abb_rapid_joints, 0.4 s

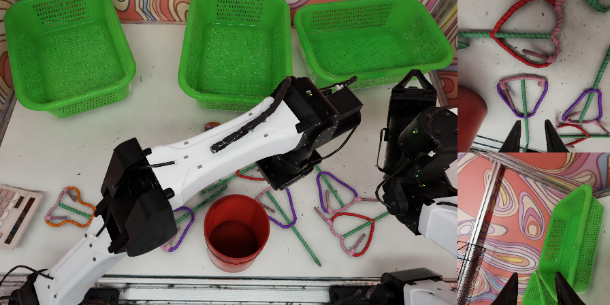R joints 7 66 24 39 28 69, 362 -344 227, 93 -37 -4, -17 -32 -93, 38. L joints -61 139 136 -85 1 -91, 230 -113 95, 2 -4 -100, 52 -85 5, 23. Camera -16 15 690, 45 -3 -89, -1 -100 3
T_ROB_R: MoveAbsJ [6.9,65.6,23.9,38.8,28.1,69.0], vmax, fine, tool0;
T_ROB_R: g_MoveTo 38.5;
T_ROB_L: MoveAbsJ [-61.3,138.8,136.1,-84.6,0.9,-91.4], vmax, fine, tool0;
T_ROB_L: g_MoveTo 22.8;

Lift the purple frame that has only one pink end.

T_ROB_R: MoveAbsJ [7.0,64.9,23.8,38.8,28.4,69.4], vmax, fine, tool0;
T_ROB_R: g_MoveTo 37.9;
T_ROB_L: MoveAbsJ [-61.5,139.9,136.9,-87.3,1.0,-92.2], vmax, fine, tool0;
T_ROB_L: g_MoveTo 21.8;
